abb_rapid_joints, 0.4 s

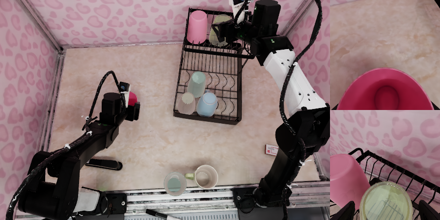R joints 7 118 112 -21 -16 -8, 597 -186 290, 82 38 -44, 42 -91 0, 83. L joints -15 90 38 12 1 2, 390 195 76, 72 -21 -66, -29 -96 0, 78. Camera 27 52 860, 38 -1 -93, -4 -100 -1
T_ROB_R: MoveAbsJ [6.6,118.0,112.5,-20.7,-16.2,-8.0], vmax, fine, tool0;
T_ROB_R: g_MoveTo 83.0;
T_ROB_L: MoveAbsJ [-14.9,90.4,37.8,12.1,1.2,1.6], vmax, fine, tool0;
T_ROB_L: g_MoveTo 77.6;

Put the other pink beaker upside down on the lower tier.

T_ROB_R: MoveAbsJ [6.3,116.0,114.6,-25.4,-16.6,-8.0], vmax, fine, tool0;
T_ROB_L: MoveAbsJ [-15.1,86.7,40.8,5.4,1.1,1.4], vmax, fine, tool0;
T_ROB_L: g_MoveTo 36.3;
